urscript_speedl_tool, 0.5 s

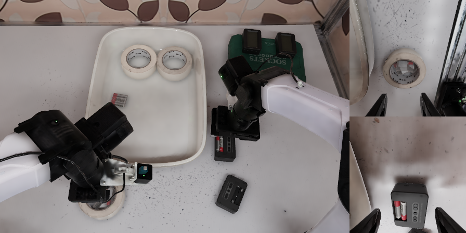R 163 680 310, -11 99 3, 99 11 -8, 73. L -136 606 154, 4 100 0, 2 0 -100, 47. Camera 729, 3 88 47, 100 -4 0

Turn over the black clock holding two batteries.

speedl(in_tool([-0.003, 0.005, 0.023, 0.00, 0.00, 0.00]), a=5) # right
rq_move(53) # right
speedl(in_tool([0.000, 0.000, 0.000, 0.00, 0.00, 0.00]), a=5) # left
rq_move(128) # left
